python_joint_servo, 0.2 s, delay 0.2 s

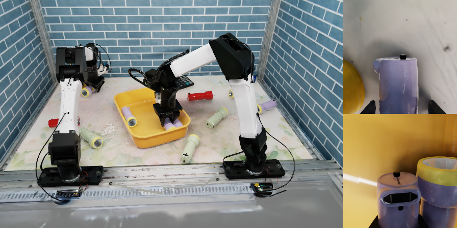R joints 51 111 76 -49 5 31, 246 -20 39, 13 3 -99, 34 -94 1, 36. L joints 2 147 127 -47 -8 35, 588 344 24, 40 15 -91, -46 -82 -34, 57. Camera -596 13 664, 82 -5 -57, -6 -100 1
right.servo_j([0.894, 1.932, 1.327, -0.848, 0.089, 0.543])
right.gripper.move(0.036)
left.servo_j([0.032, 2.559, 2.225, -0.813, -0.137, 0.615])
left.gripper.move(0.057)

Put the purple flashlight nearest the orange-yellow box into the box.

right.servo_j([0.896, 1.961, 1.327, -0.832, 0.076, 0.536])
right.gripper.move(0.000)
left.servo_j([0.034, 2.567, 2.233, -0.819, -0.141, 0.609])
left.gripper.move(0.056)
